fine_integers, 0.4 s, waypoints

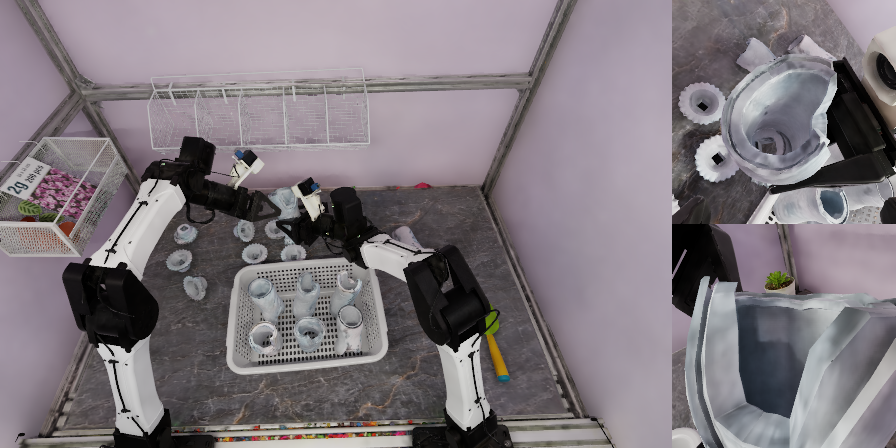R 472 56 200, 45 86 -23, 84 -49 -22, 59. L 450 101 257, 19 -77 -60, -64 -57 52, 88. Camera -116 -50 876, 64 -1 -77, -3 -100 -1
47161,5614,20028,-18155,-8410,-12550,5929,44961,10135,25665,21814,-6913,5932,8820

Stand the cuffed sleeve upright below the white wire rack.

47161,5614,20028,-18155,-8410,-12550,1964,46820,10822,25532,21126,-7306,6035,8840
